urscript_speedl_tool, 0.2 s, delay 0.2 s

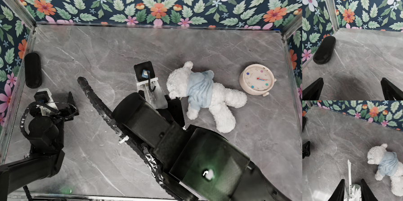R -5 439 141, -18 71 68, 96 -3 29, 27. L -345 672 230, -23 29 93, 97 6 22, 96. Camera 762, -1 95 31, 100 1 0

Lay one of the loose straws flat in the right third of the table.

speedl(in_tool([-0.014, -0.006, 0.094, 0.03, -0.46, -0.02]), a=5) # right
rq_move(168) # right
speedl(in_tool([0.000, 0.000, 0.000, 0.00, 0.00, 0.00]), a=5) # left
rq_move(0) # left
